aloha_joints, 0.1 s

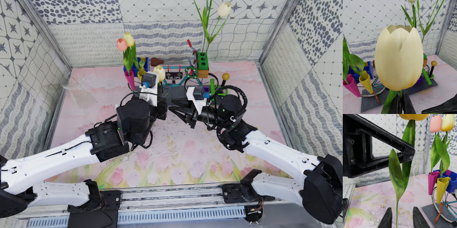R joints 33 64 35 32 -35 1, 247 -20 306, 35 94 3, 94 -35 -1, 22. L joints -68 68 62 -4 -47 -5, 266 24 372, 93 -33 -15, -34 -94 -1, 2. Camera -117 2 858, 51 -2 -86, -5 -100 -1
[-1.179, 1.184, 1.089, -0.068, -0.824, -0.086, 0.03, 0.576, 1.113, 0.608, 0.562, -0.614, 0.026, 0.26]

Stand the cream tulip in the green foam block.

[-1.177, 1.175, 1.083, -0.055, -0.821, -0.078, 0.00, 0.576, 1.113, 0.608, 0.562, -0.614, 0.026, 0.26]
